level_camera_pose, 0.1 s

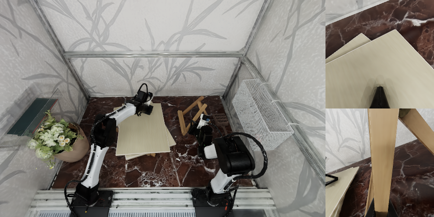R 189 761 525, -19 23 95, 90 44 7, 13. L -105 816 675, 26 80 55, 91 0 -42, 0. Camera 880, 0 77 64, 100 0 0
R547690381481523595590544507013 L474704419526580555591500458000

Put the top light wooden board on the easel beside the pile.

R550689387478521595590543511000 L473705418524582552591500458000
